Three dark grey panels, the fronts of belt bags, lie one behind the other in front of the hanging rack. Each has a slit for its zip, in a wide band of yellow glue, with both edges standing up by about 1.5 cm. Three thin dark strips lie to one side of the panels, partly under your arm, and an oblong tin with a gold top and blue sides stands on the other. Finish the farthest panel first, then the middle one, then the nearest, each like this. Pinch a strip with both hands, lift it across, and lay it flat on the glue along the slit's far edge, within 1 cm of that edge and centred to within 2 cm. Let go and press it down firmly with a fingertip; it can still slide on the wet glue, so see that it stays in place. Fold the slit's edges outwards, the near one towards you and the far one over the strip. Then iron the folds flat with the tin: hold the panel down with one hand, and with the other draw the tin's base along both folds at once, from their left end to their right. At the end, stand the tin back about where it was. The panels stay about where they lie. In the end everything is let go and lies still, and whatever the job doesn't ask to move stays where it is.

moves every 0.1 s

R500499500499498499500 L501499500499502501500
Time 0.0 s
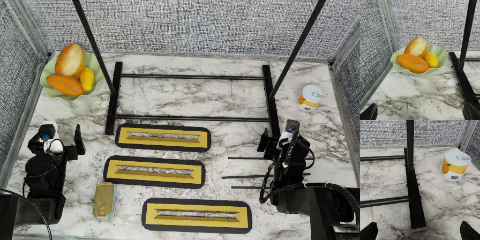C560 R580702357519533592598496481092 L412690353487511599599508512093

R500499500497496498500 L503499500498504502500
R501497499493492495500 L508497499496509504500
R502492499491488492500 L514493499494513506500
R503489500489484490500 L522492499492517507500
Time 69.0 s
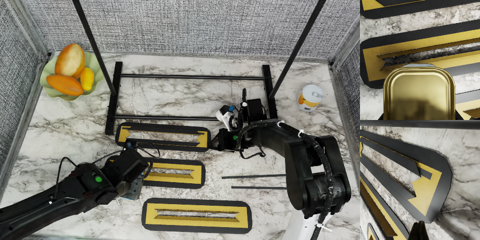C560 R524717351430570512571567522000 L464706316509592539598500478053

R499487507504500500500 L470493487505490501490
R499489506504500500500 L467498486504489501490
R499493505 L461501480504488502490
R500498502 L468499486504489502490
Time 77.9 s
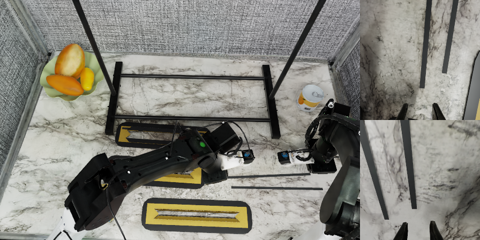C560 R602713333509600499498501600023 L533713326538592506513501401024

R509495492501494494500 L510503497498511498500
R507495493500496495500 L509501498498509498500
R506494493499498497500 L507500498498506498500
R505494494 L506499499498504497500
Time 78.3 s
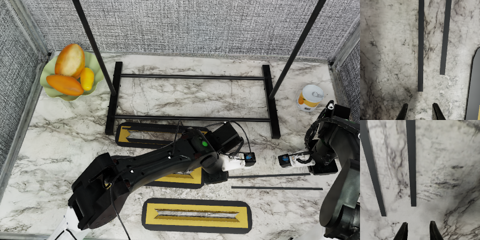C560 R603713333512599501493500600023 L534714326538593504507501400024

R504494493 L506498499498503497500
R503494493 L506498499497503497500
R503494493 L506498501498502497500
R501495494 L504499501
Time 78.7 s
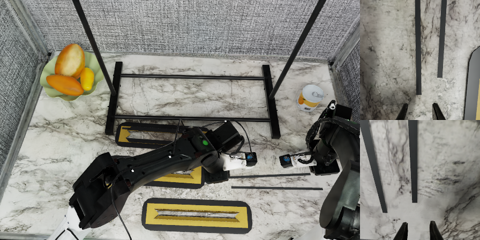C560 R604713332513599501493500600023 L535714325540592502505500400024

R500497494
R499499496
hold
hold
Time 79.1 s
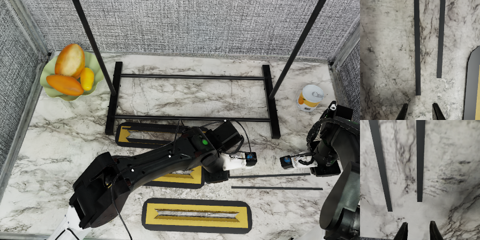C560 R604712331513599499493501600023 L535714325540592500504499400024

hold
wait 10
R501502501 L500502500
R501505501 L500505500
R502512501 L500511501500499501500
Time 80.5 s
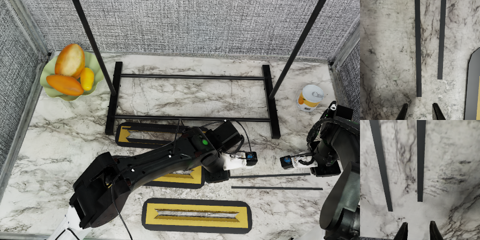C560 R605712331513599500494501600023 L536714326541591501504499400024

R503518501 L500515500
R502520500 L499516500
R501523498 L498516499500498501500
R500524498 L497516498
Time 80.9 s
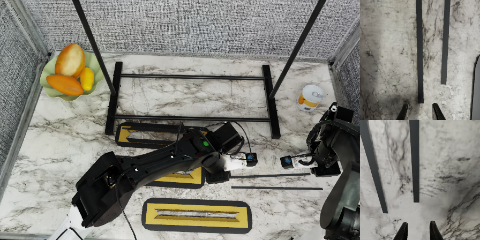C560 R606713332514599502494499600023 L537717326541591501504499400024

R500524497498500501500 L497516498
R500522496 L498512499
R499520497 L498512499
R499520497 L497514498
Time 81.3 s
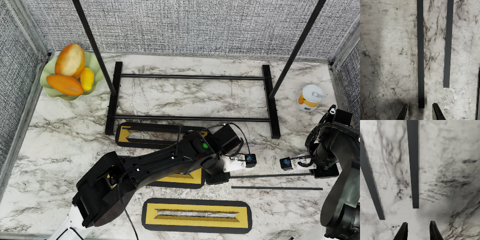C560 R606717332514599503494498600023 L537720326542591502505500400024

R498520496497500501500 L496514498499498503500
R498519496497500501500 L496514498499498503500
R498518495497500501500 L496512498
R498516495497500501500 L497508498
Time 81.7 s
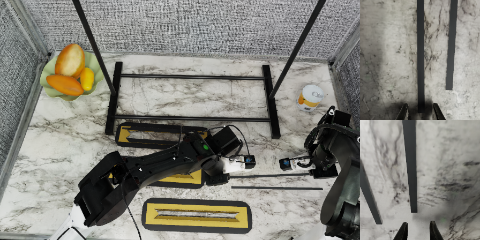C560 R606718332515599503494498600023 L537722326541591501505499400024

R497515495497500502500 L497506498
R497515495496500502500 L496506498
R497515495496500502500 L496506497
R497514494496500502500 L496505497
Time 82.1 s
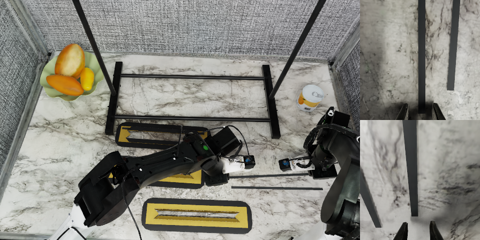C560 R606720332514599502494499600023 L536723326541591502506499400024

R498511495 L497503497
R498506497 L498502498
R500503499 L497502498
R500501500 L497502498
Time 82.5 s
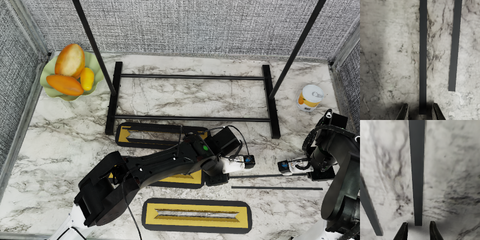C560 R606722331513599500494501600023 L536723327541591502507499400024

L497502497
L497502498
L497502498
L497502498
L497502498
R500501499500500500495 L497502498499500501495
R500501500500500500495 L497502498499500501495
R500501499500500500495 L497502498499501501495
R499501498499500500495 L497502497499501501495
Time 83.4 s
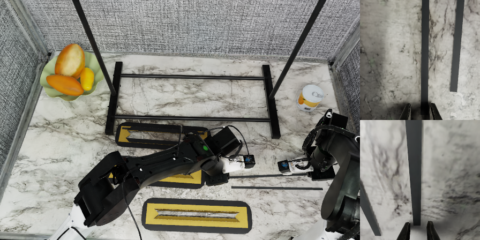C560 R606722331513599501494500600018 L536723327541591503507500400019

R499500498499500500495 L496502496499501502495
R499501498499500500495 L497502497499501501495
R499500497499500500495 L497502497499501501495
R499500497499500500495 L497502498499501501495
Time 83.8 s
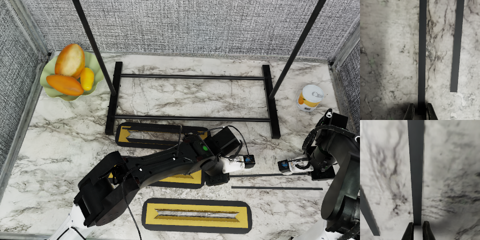C560 R606722331514599501494500600009 L536723327542591503507500400010

R498501497499500500495 L497502497499501501495
R498501497499500500495 L497502497499500502495
R498501497499500501495 L497502497499500502495
R498500497499500501495 L497502498499500502495
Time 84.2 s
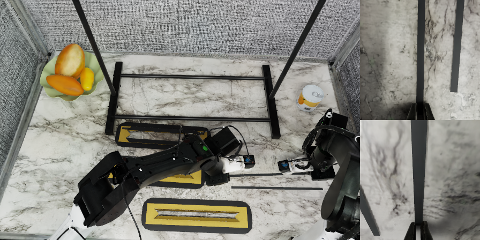C560 R606722331514599501494500600006 L536723327542591503507501400006

R498501497499500501495 L496502498499500502495
R498500497499500500508 L496502498499500502508
R498500497 L497502498
R498500497 L497502498
R499501497 L497502498
R499501497 L497502498
R499500497 L497502498
R499500497 L497502498
R499501497 L497502498
R499501497 L497501498
R499497498 L497498499
R499494498 L498495499
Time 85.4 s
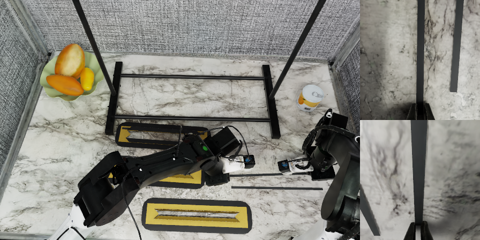C560 R606722331514599501494500600007 L536723327542591503507501400006

R495483499 L494485500499500501500
R492473501500500500500 L491475502
R481466505502501499500 L481468504501501499500
R472460510504502498500 L472461509503501497500
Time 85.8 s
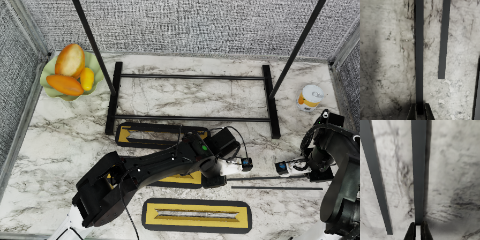C560 R601719328511599496494505600006 L532722323537593498506495400006

R474462513506502497500 L475460514505501495500
R473468514506504497500 L473461519506501494500
R471473513506504497500 L471467519506501494500
R470476512506504497500 L470471518505502493500
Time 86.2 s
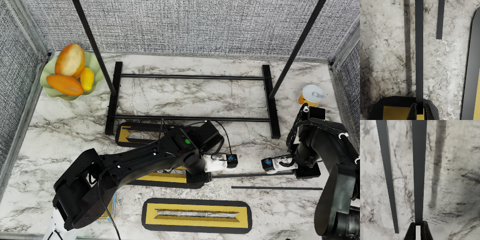C560 R591714329511599495494506600006 L522717324536593496505494400007

R467476515507505496500 L468471520506502493500
R467477515507505496500 L467472521507502492500
R468478515507505496500 L468473521507502493500
R468479515507506496500 L468473522508502492500
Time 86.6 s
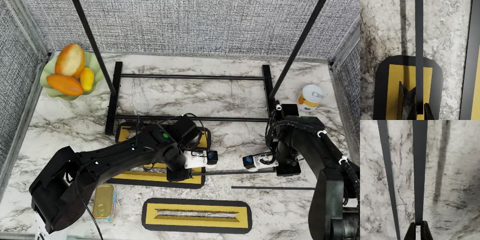C560 R576712329512599495494506600006 L506715325536593495504493400006

R467480514507506497500 L467474523508503492500
R468482513507506497500 L469475521508503492500
R466484514507506497500 L467476521508503493500
R465486513506506497500 L465478520507503493500
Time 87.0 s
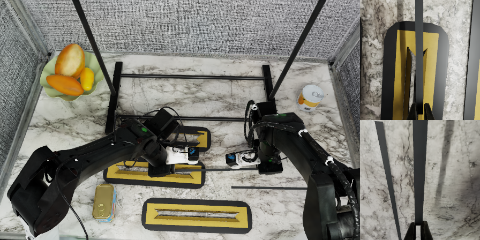C560 R565710330512599496496504600006 L495714327537593495502494400006

R466487513505506498500 L466479519507502494500
R465490512504506498500 L465480518507502494500
R463491511504506498500 L464481518507503494500
R464492510504506498500 L466481518507503494500
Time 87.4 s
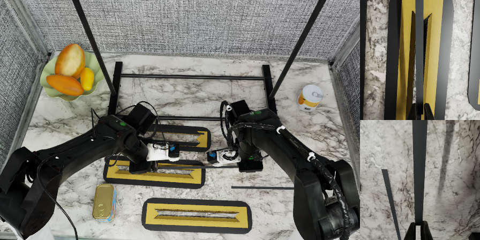C560 R550709331513599498498503600006 L480713330537593494501493400006

R464492510504506498500 L464482518507503494500
R463493510503506498500 L464483517507504494500
R464493509503506498500 L466484517508504494500
R463495509503506498500 L464485517508504495500
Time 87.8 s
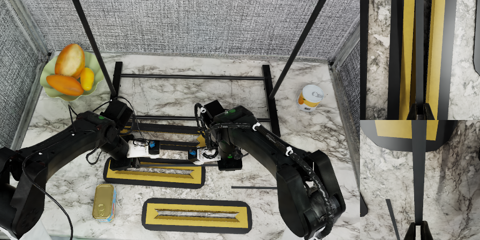C560 R537709332514599498499502600006 L467713331538592493500492400006

R463496508503506499500 L464486516508504495500
R464497508503506499500 L465487516508504495500
R469498507503506499500 L470489515508504495500
R475499507503506499500 L476489515508504495500
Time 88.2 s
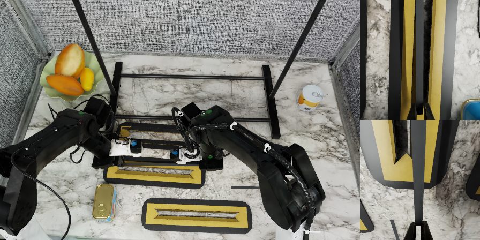C560 R525711332514599498501502600006 L455714333538592492499492400006

R480499506502505498500 L482490514509504495500
R484499507502504499500 L486490514509503495500
R487498507502504499500 L490491514508503495500
R489497507503504499500 L492490515508503495500
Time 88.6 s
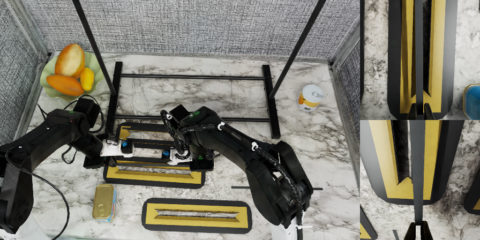C560 R519713332514599498502502600006 L449715333539592492498492400006

R493495507503504499500 L496489515508503495500
R494497507503503499500 L497491514508502495500
R494498507503503499500 L497492514508502496500
R492499507503503499500 L495494514507502496500
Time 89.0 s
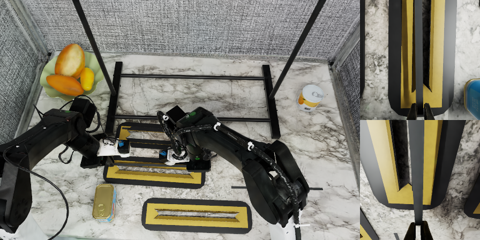C560 R517713332514599497503502600006 L447715333539592492497493400006

R491499508503503499500 L494495515507502496500
R493498508503503499500 L496495514507502496500
R496497508503502499500 L499495514507502497500
R498496508503502499500 L501494513507501497500
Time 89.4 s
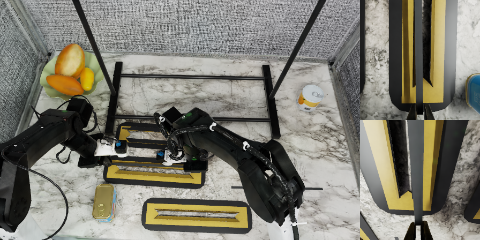C560 R516714332515599497504502600006 L446716333540591492496493400006

R499495508503502500500 L502494513507501497500
R499495508503502500500 L502494513507501497500
R499494508503502500500 L502494513507501497500
R498495508503502500500 L501494513507501497500
R498496507 L501494512506501497500
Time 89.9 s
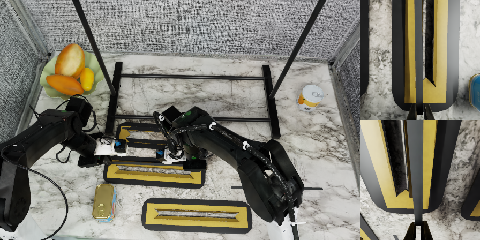C560 R516713333516599499504501600006 L446715335541591494496495400006

R499498504 L501494509505501498500
R499499502 L502495506503501499500
L502495505
L502495504
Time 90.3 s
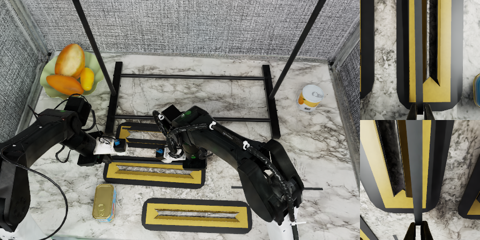C560 R515713334516599499506500600006 L446715336541591496495498400006

L502495504
L502496502
L502497501
L501498500
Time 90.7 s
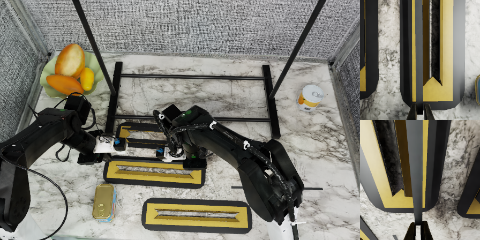C560 R516713334516599499506500600006 L446715337542591497495499400006

L501499500
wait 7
R499502500 L501501499
R500503500 L501502499
R501508499 L501507499
R502512499 L501511499
R502512498 L501511499
R503511498 L501514499
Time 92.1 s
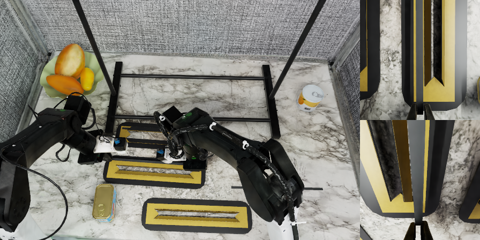C560 R516715334515599500506499600006 L446715337542591498495500400006

R503511498 L500515499
R503512497 L501518498
R503510497 L501517498
R503510496 L500518498
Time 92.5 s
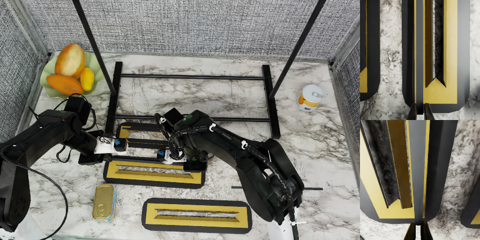C560 R516717334514599501506498600006 L446716337542591499495501400006

R503511496 L500520498
R503511496 L500520498
R503511496 L500520498
R502508497 L500517498
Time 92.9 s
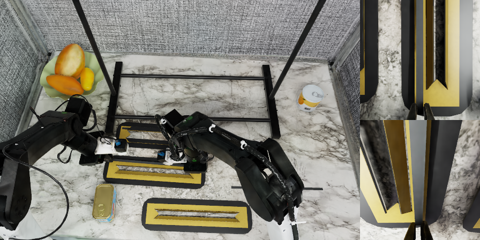C560 R516719334514599501506498600006 L446717338542591498494501400006

R502507497 L500516498
R502506496 L500515498
R503506497 L499515497
R503505497 L499514497
R503505496 L499514497
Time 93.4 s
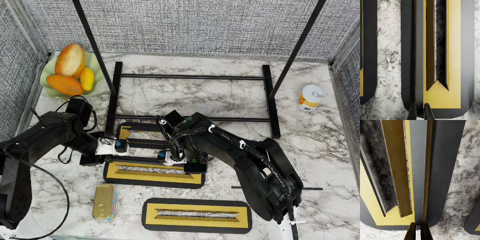C560 R516720334514599501506498600006 L446718338542591499494501400006

R502503497 L499512498
R501501498 L498508498
L498505499
L497503500
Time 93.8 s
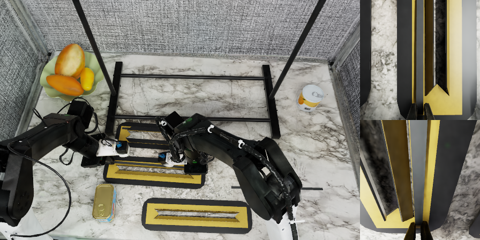C560 R516721333515599500506500600006 L447721337543590497495499400006

L497502500
L497502500
L498501500
L498501500
L498501500
L498501500
hold
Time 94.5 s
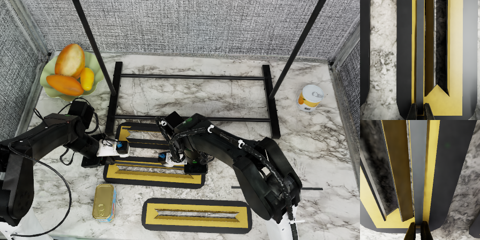C560 R516721333515599500506500600006 L447721337543590497495499400006

hold
hold
hold
R500499500500500500509 L500500500500501500509
hold
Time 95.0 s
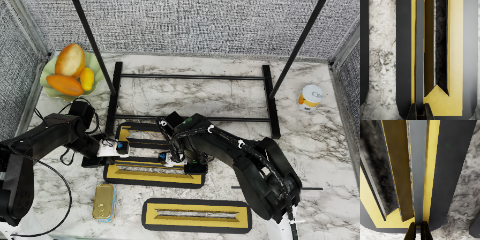C560 R516721333515599500506500600006 L447721337542591497495499400006

hold
hold
hold
R500499500500500500514 L500499500501501500514
R500499500500500500505 L500499500501501500505
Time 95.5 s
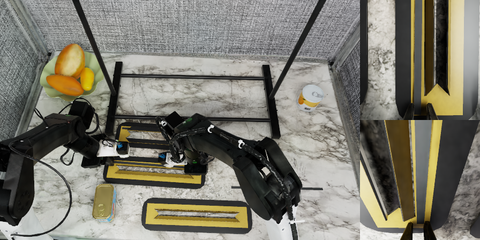C560 R517721333515599499506500600012 L446722337541591497495499400012

hold
R498499502 L502498500500501498495
R498499503 L503497499
R498499503 L503497500
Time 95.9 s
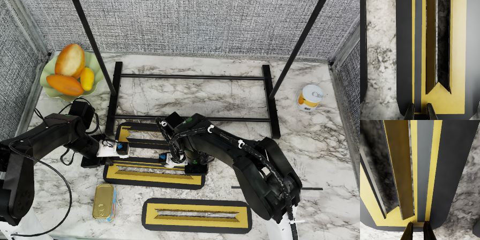C560 R517721332516599498506501600012 L446722337540591497494499400011

R498499503 L502498500
R498499503 L502498499
R498499503 L502498500
R498499503 L502498500
R498499503 L502498500
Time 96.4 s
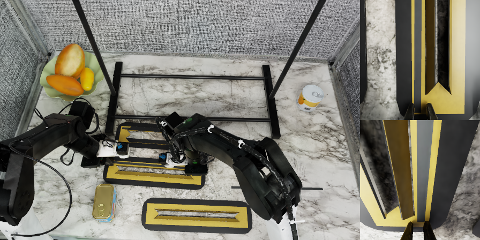C560 R517721332516599498506501600012 L446722337541591497494499400011

R498499502 L502498500
R498499502 L502498500
R498499502 L501498501
R499499501
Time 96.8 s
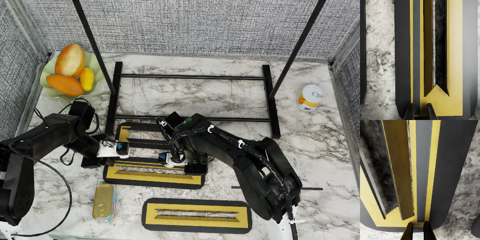C560 R517721333516599499506500600012 L447721336542591496494498400011

hold
L500499502
hold
hold
hold
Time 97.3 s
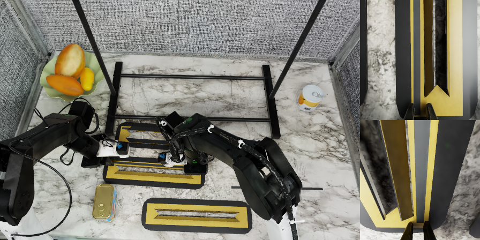C560 R516721333515599499506500600012 L447721337542591496494499400011

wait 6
R501495499 L500495500
R501490499 L500491500
R501483499498504501500 L500484500
R500477499498507503500 L501478499500500501500
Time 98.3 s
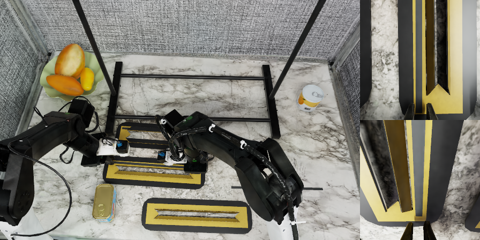C560 R516718334514599500507499600012 L447720337542591496494498400011

R501479497495513507500 L503478498501500503500
R502484494493518510500 L505479497501500504500
R502490491491522512495 L507483496501499505495
R500493490490523513495 L510486496501500507495
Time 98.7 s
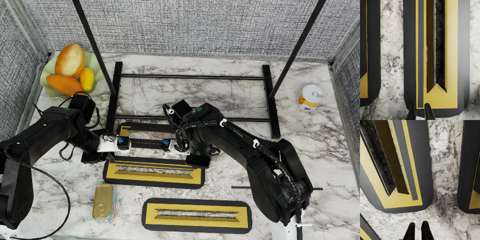C560 R517712335505600496524503597006 L448715338541591496494498400005

R498495488490523513495 L512488496501499507495
R499497485489523514500 L513488498502499508500
R499499485489524514500 L514489498502499508500
R497499487490524515500 L515489499503498508500
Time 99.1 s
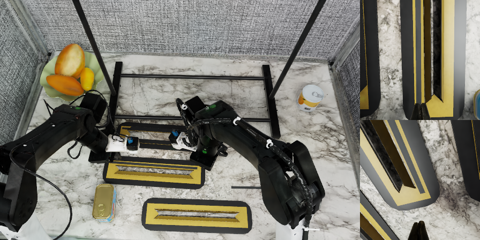C560 R519710331491599488545515588000 L454713337536593495493497400000

R495499490491524516500 L517491499503498507500
R493499491492524516500 L518492499503498507500
R493500492492524516500 L519493500503498508500
R493500494493524517500 L519494500502498508500
